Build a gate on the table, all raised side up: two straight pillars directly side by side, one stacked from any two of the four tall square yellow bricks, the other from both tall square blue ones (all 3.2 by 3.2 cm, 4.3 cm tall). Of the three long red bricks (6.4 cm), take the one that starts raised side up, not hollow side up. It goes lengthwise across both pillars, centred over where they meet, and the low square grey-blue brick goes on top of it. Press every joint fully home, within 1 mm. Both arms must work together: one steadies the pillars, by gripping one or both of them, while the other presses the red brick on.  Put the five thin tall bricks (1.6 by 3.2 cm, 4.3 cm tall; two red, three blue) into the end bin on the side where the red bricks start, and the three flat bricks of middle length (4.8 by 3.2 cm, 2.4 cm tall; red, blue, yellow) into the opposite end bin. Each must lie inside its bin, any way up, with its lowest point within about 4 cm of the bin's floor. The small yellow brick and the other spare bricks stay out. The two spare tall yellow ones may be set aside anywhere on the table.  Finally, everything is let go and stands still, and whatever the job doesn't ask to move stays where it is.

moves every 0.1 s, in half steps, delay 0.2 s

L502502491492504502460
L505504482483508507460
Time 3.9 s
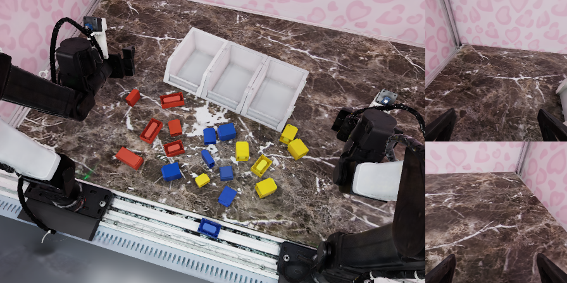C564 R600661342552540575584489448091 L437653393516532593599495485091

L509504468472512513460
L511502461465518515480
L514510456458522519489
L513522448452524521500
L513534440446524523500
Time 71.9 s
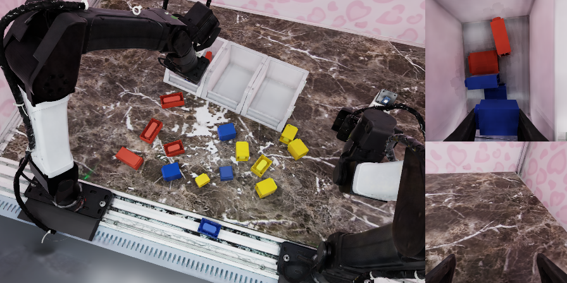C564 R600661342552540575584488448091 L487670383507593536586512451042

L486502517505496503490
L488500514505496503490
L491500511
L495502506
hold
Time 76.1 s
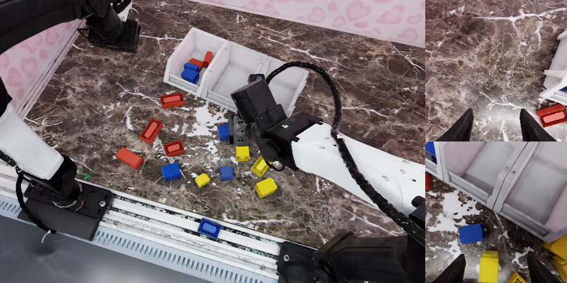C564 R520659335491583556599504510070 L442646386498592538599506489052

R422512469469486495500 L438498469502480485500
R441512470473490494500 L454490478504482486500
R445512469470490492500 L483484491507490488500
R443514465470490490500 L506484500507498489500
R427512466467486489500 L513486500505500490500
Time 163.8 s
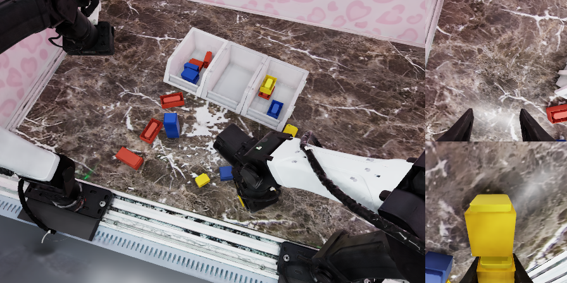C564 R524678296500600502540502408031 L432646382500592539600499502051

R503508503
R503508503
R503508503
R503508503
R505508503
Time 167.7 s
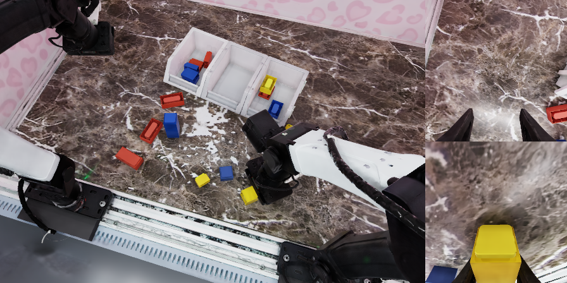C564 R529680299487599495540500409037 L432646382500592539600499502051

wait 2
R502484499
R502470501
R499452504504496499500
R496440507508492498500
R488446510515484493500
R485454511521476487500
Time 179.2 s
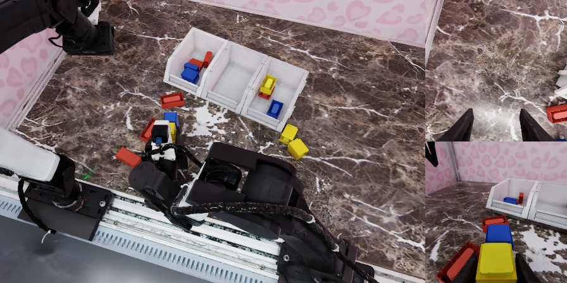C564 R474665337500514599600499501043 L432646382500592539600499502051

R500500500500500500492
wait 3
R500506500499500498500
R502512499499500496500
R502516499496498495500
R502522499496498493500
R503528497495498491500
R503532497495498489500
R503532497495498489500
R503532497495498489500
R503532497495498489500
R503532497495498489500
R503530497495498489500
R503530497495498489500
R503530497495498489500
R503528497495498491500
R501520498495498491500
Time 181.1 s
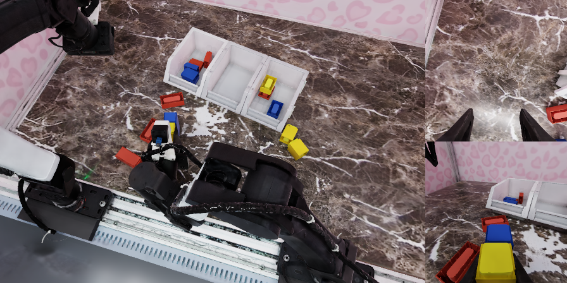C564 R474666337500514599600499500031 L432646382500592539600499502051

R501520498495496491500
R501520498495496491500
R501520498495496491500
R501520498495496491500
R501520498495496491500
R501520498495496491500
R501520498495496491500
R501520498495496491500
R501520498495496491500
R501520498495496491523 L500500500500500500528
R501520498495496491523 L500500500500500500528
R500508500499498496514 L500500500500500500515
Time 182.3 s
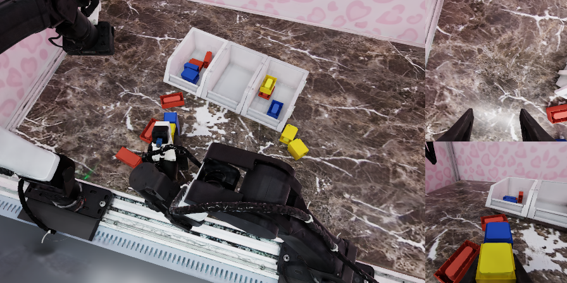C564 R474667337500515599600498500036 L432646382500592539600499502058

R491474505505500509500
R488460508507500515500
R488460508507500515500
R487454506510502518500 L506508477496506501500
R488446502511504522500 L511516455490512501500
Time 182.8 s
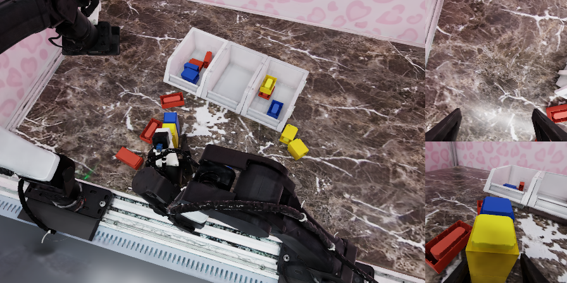C564 R476674336500519598599488503054 L432646382500592539600499502079

R489452491510504520500 L518524428486518502500
R494460479509504516500 L523526411482524503500
R500470473508506512500 L521526412483524505500
R500478460505504509500 L521528412481526506500
R504484453504506507500 L520532408479526506500
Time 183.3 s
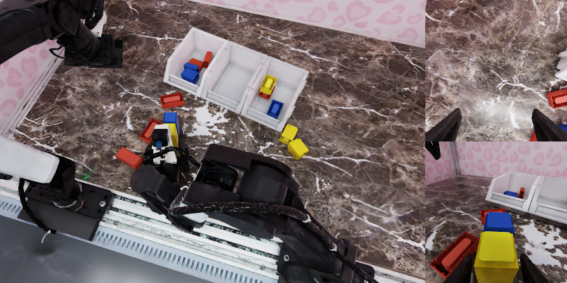C564 R474669336499516599600495502054 L434649373502594535600500494079

R509488453504506507500 L518532409478524504500
R510492451503506503500 L517532405478524504500
R514498450502506501500 L517532403478524504500
R513496452501508502500 L517532405478524504500
R513496452501508502500 L517532403477522507500
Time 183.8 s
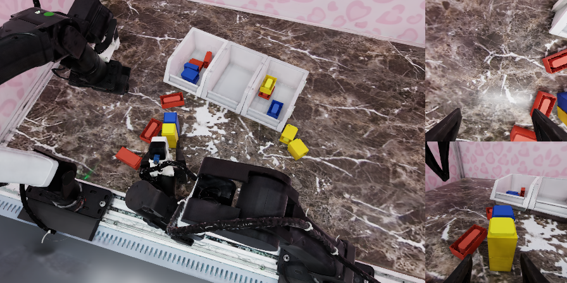C564 R473668328497514599600498503054 L439653358504597525598502479079

R515498452502508499500 L516532401477522507500
R517500453501508498500 L513532404477520507500
R519502465501508496500 L510532403476518505500
R521500481501508498500 L508530408477514507500
R520496492503508497500 L506530415479512506500
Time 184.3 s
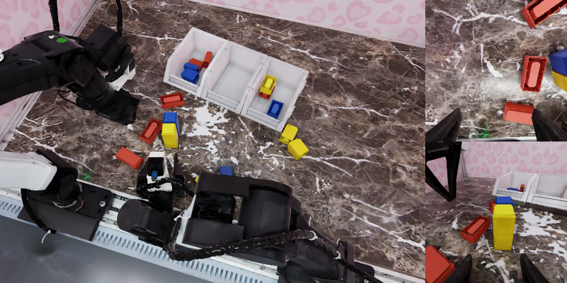C564 R472668319497515599600500503054 L444658341504599514592502461079

R519496494503506497500 L502524430481508506500
R517496495503506497500 L496526445483504505500
R517496495503506497500 L494526454485502505500
R511494495504506499500 L494526458487502506500
R507494496 L495524464489500505500
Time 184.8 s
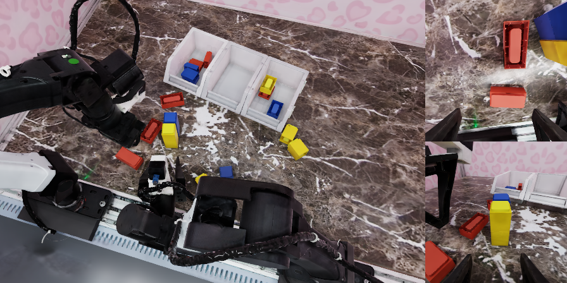C564 R473668318498515599600499502054 L447663330503600506588500452079

R503496497 L498520471492500502500
L496520474492500502500
L496520474490500503500
L496518474491500505500
L497516476493500504500
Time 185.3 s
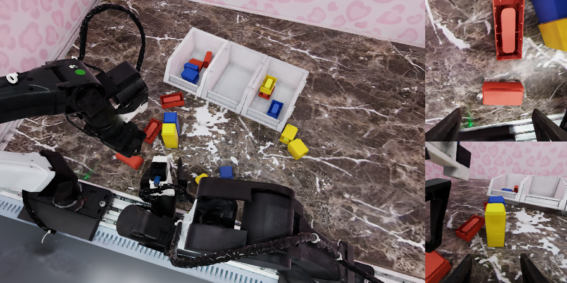C564 R474667317501513599600499500054 L447666325502600503587499450079

L494514479493500504500
L490512482493498504500
L489510485493498504500
L490510486493498504500
L490510486493498504500
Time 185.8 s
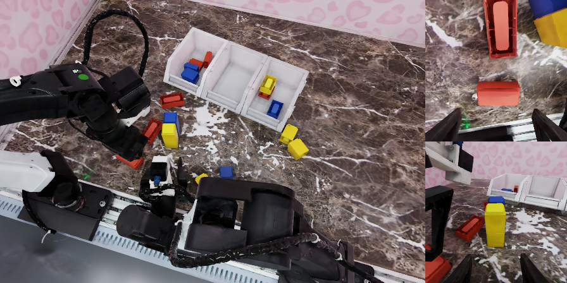C564 R474667317501513599600499499054 L448667324503600502586499449079

L490510486494498506500
L490508486494498506500
L493504490495500504500
L494502494
L494502495
L495500497
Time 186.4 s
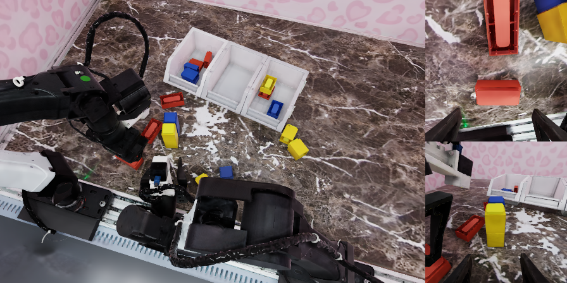C564 R474667317501513599600499499054 L448668323502600500586498450079

hold
hold
hold
hold
hold
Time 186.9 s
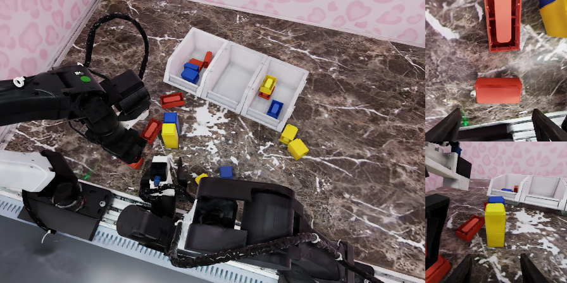C564 R474667317501513599600499499054 L447668322501600499587499450079

L504512501
L506524500
L506536500
L509538502
L512534505
L515522508505500496500
L515518508505500496500
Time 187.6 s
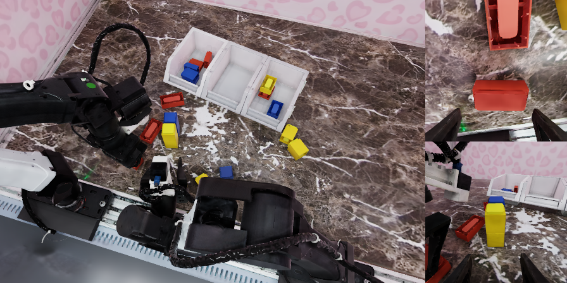C564 R474667317501513599600499499054 L446673321499600497586499450079

L512516507
L508520506
L508522506
L508522506
L508516506
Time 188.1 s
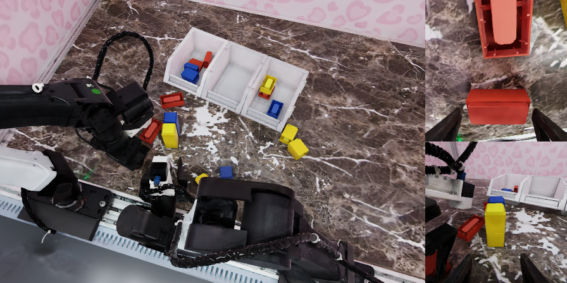C564 R474667317501513599600499499054 L447677321500600498586499449079

L508510506
L508506506
L506504505
L505504503
L503504503
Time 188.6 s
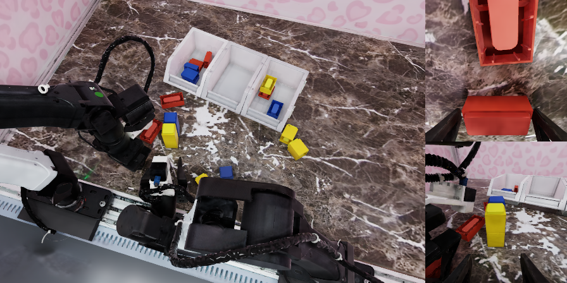C564 R474667317500513599600499500054 L447679322501600499586499449079

L503504503
hold
hold
hold
hold
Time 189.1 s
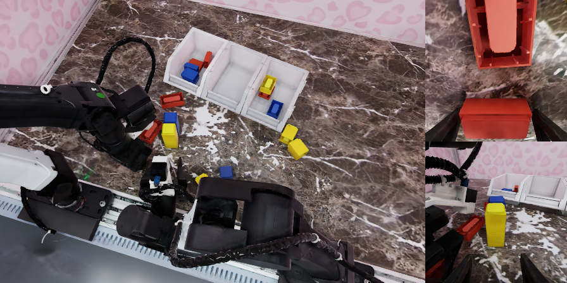C564 R474667317500513599600499500054 L448680322501600499586499449079

hold
hold
L498500499500500500460
L499500498500500500460
L500500500500500500460
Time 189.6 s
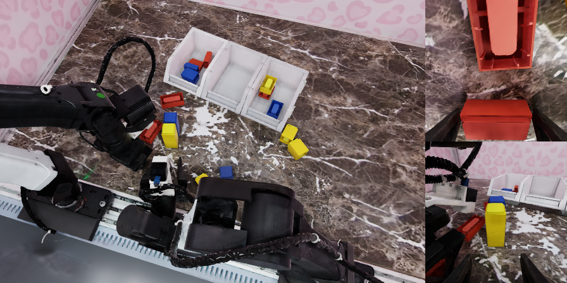C564 R474667317500513599600499500054 L448680322501600500586499450071

L500500500500500500460
L500500500500500500460
L499484498
L500470500
L503448503500504500490
L511428509499510498490
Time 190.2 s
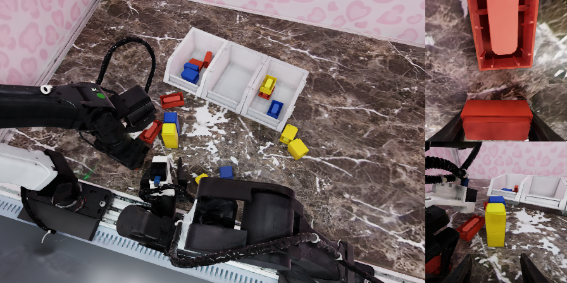C564 R474667317500513599600499500054 L447679322500600499586499449063

L524422516499522498490
L526426517500534500490
L531436518499546502490
L533444519497554505490
L536450523497558505490
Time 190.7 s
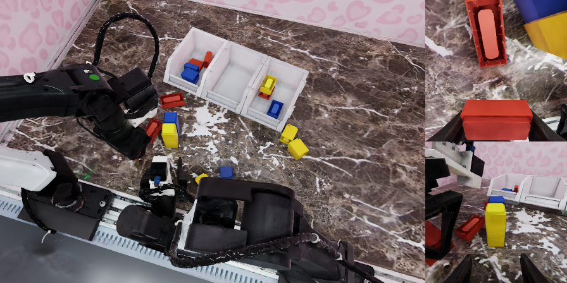C564 R474667317500513599600499500054 L452668325502600501582499442063

L539450524499558502490
L541454525498560501490
L541458525500560500490
L542464523498562501490
L542466523500562500490
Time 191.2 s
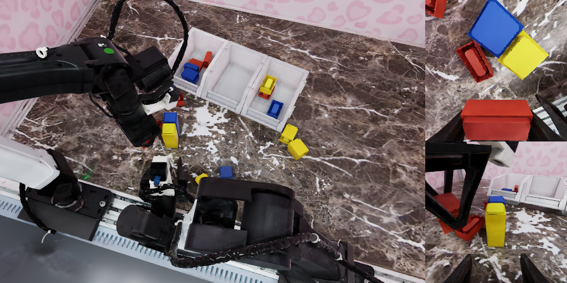C564 R474667317500513599600499500054 L460659330501600500560499420063

L545470524500562500490
L545472524500560500490
L532480515500544500490
L527484515500542500490
L525488513500538500490
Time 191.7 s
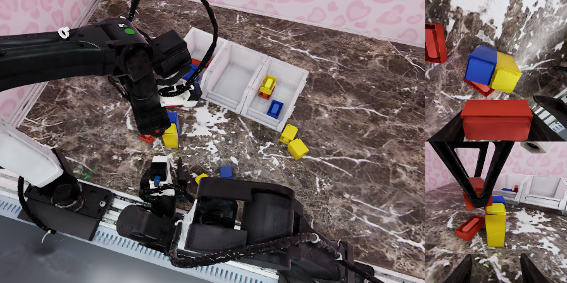C564 R474667317500513599600499500054 L468655335500600499531499405063

L530488516499538498490
L525488513501530498490
L519492509501524496490
L517498507501520496490
L519502509501518496490
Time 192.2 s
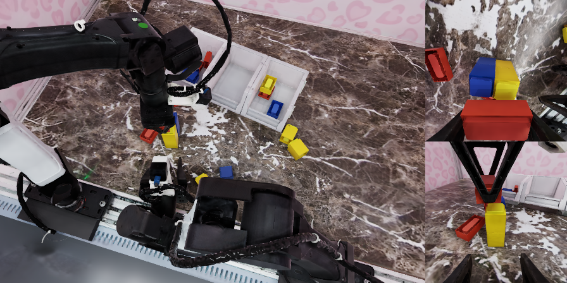C564 R474667317500513599600499500054 L471655337498600499512499401063

L522506510501516496490
L522506512501516496490
L520502511501512496490
L517498507501510496490
L515492508503508495490
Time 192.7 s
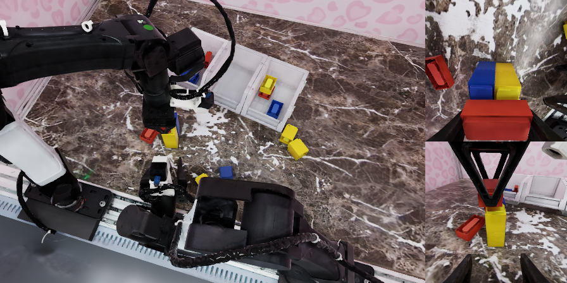C564 R474667317500513599600499500054 L473657338498600499505499400063

L514492506503506495490
L512492507503506495490
L512490507501504496490
L512492507501504496490
L510492505
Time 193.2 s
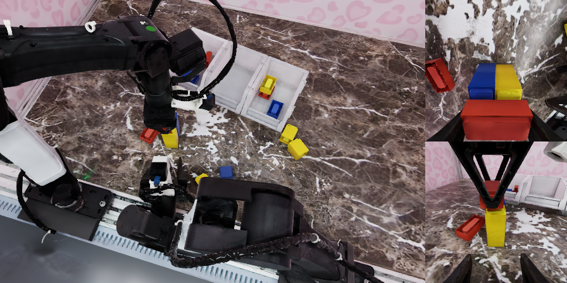C564 R474667317500513599600499500054 L473657338498600499502499400063

L504498501
hold
hold
L499506498
L501512498
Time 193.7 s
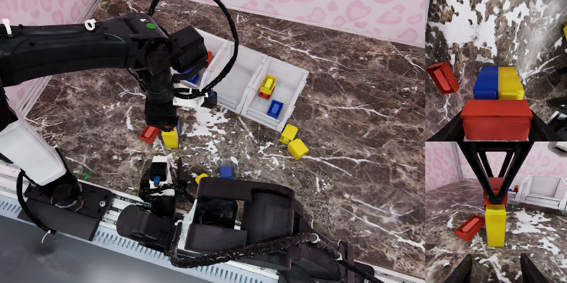C564 R474667317500513599600499500054 L474656339499600500500500400063

L499514498
L499518496
L496524495
L494522494
L491520492
L491514492
L491512492
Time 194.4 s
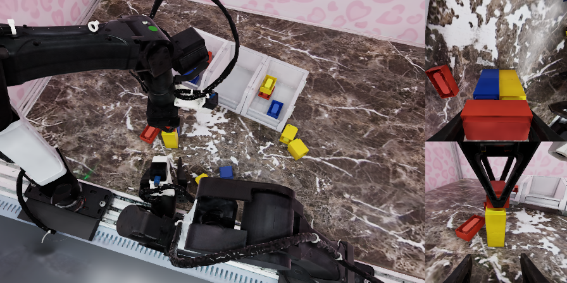C564 R474667317500513599600499500054 L475658339500600500500500400063

L491512492
L491510492
L492508494
L497504497
hold
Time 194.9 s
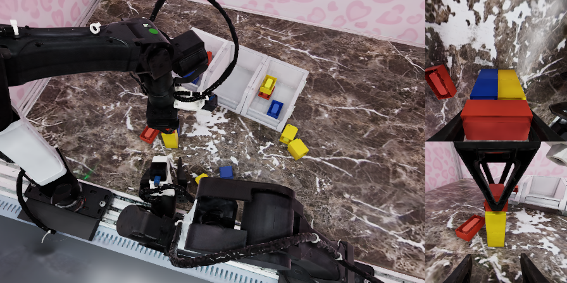C564 R474667317500513599600499500054 L475659339499600499500499400063

hold
L498502499500498500523
L498502499501498502523
L498502499501498502521
L502496501
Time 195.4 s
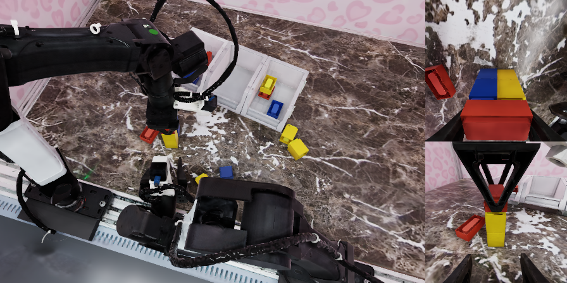C564 R474667317500513599600499500054 L474660338499600499500499400074

L502496501
L502496501
L501504502
L501512502
L501516504
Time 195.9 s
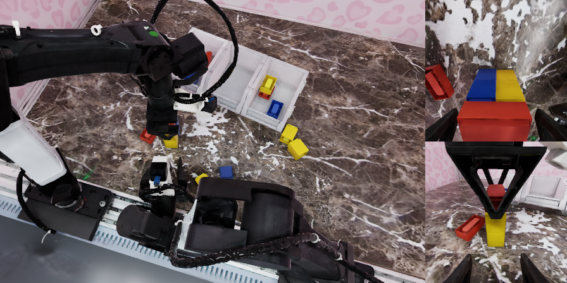C564 R474667317500513599600499500054 L474660338499600499501499400085

L499520502
L499524502
L499526502500500500500
L499526502
L499524502
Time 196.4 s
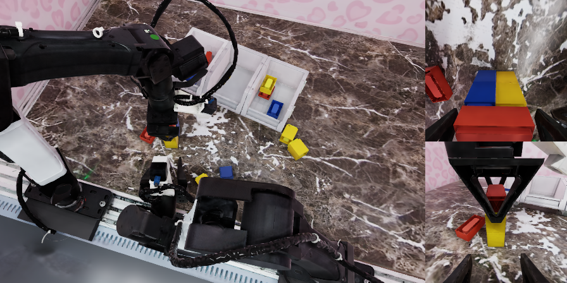C564 R474667317500513599600499500054 L474662338499600499501499400085

L499518502
L499512502
L499508502
L499508502
L499508502
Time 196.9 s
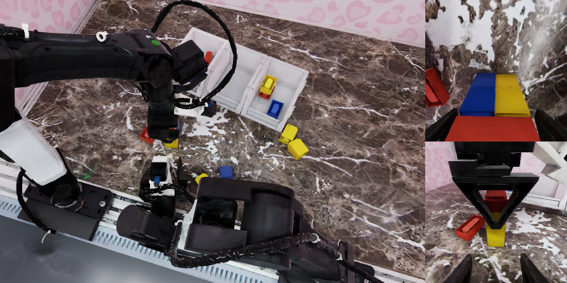C564 R474667317500513599600499500054 L474665338500600500501500400085

L496508501
L496506501
L496504501
hold
hold
L500502500500502500476
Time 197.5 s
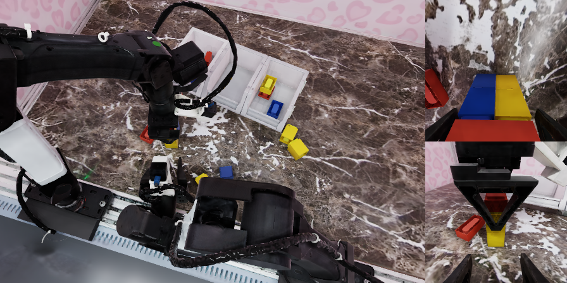C564 R474667317500513599600499500054 L474665338499600499501499400085

L500500500500500500476
L500500500500500500487
hold
hold
hold
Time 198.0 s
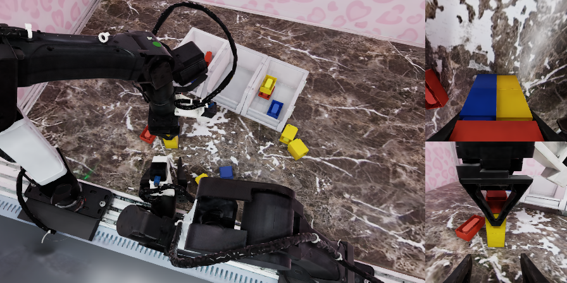C564 R474667317500513599600499500054 L474665338499600499501499400063

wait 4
L500500500500500500526
L500500500500500500526
L500500500500500500515
hold
hold
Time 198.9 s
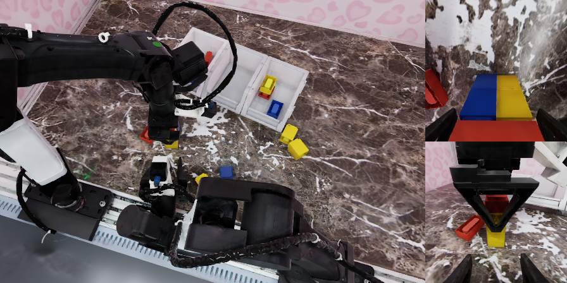C564 R474667317500513599600499500054 L474666338499600499501499400089

hold
L500500500500456500500
L500500500498410499500
L500500500498372499500
L500500500498352499500
L500500500498342499500
L502500499498336499500
